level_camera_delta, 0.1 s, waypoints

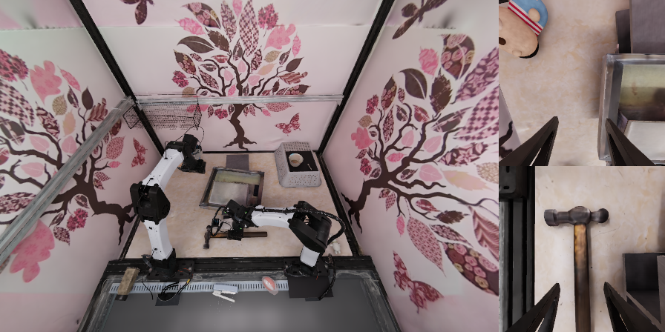R -106 840 287, -47 88 -3, -1 2 100, 63. L -291 718 572, 4 96 26, 99 0 -15, 68. Camera 899, -1 76 65, 100 1 0

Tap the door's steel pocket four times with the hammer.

R478521500501501501499 L499501500499500500501
